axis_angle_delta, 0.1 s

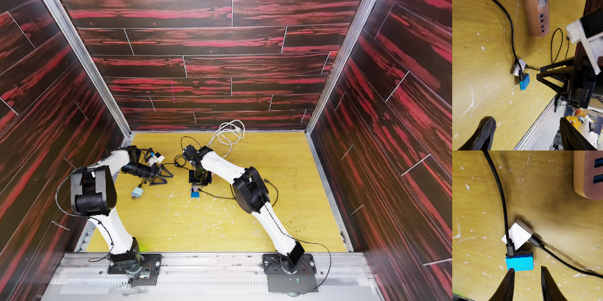R 322 79 61, -5 21 -98, 10 -97 -22, 29. L 330 218 117, 1 -79 -61, -1 -61 79, 69. Camera -128 -64 891, 63 1 -78, 0 -100 -1

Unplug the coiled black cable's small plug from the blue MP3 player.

right position: 0.2 1.6 0.2; rotation: 0.62 -0.44 0.65 3.2; gripper: 2.8
left position: -0.3 -0.2 0.8; rotation: -0.82 -0.14 0.56 3.5; gripper: 6.9
